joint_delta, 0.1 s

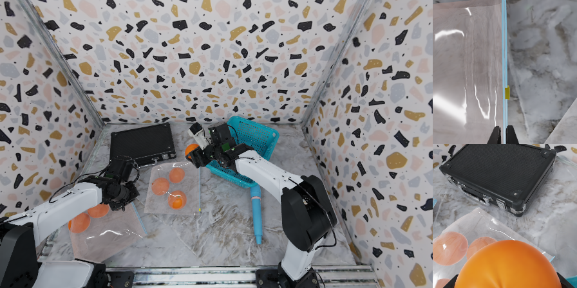R joints 31 105 80 -15 -20 -5, 407 13 184, 44 67 -59, 76 -63 -15, 70. L joints -11 83 44 -37 -9 -46, 277 274 51, 30 10 -95, 57 -81 10, 3. Camera -57 -55 792, 64 -2 -77, -1 -100 2

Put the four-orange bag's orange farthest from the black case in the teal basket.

R464480528452524513495 L482541504515451478497
